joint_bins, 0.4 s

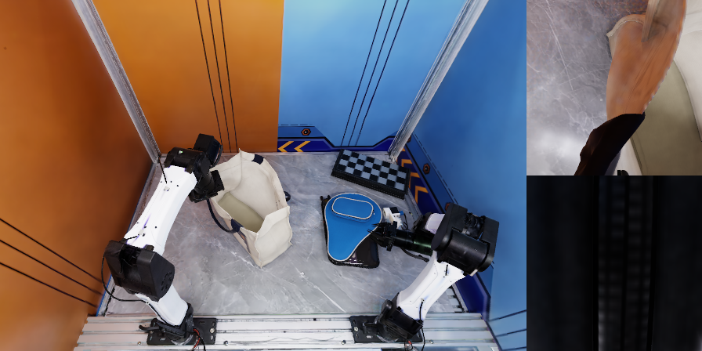R joints -34 114 55 -64 -75 -36, 289 -305 85, 43 88 -20, -3 -21 -98, 17. L joints -15 96 102 -80 -6 -36, 341 230 238, 32 4 -95, 36 -93 8, 4. Camera -136 55 879, 65 0 -76, -1 -100 -1

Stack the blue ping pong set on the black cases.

129 112 124 147 140 154 137 127 126 129 127 128 128 219
